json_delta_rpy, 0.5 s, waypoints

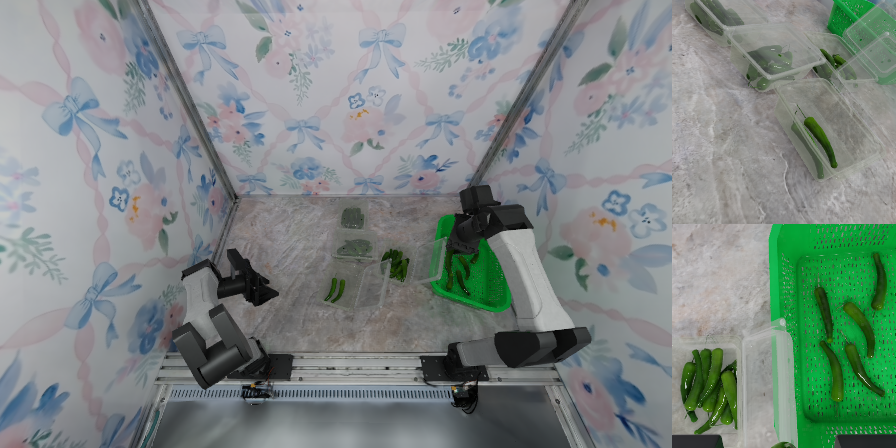R 274 -283 251, 44 -13 -89, -40 -91 -7, 16. L 204 281 128, 45 -79 -41, -70 -60 39, 74. Camera -126 59 886, 62 1 -78, 1 -100 -1

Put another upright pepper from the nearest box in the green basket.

{"right": {"position": {"x": 28.9, "y": -105.4, "z": -148.9}, "rotation": {"roll": 13.1, "pitch": 34.7, "yaw": 20.7}, "grip": 0.19}, "left": {"position": {"x": 0.2, "y": -0.1, "z": 0.2}, "rotation": {"roll": -0.1, "pitch": -0.1, "yaw": 0.0}}}
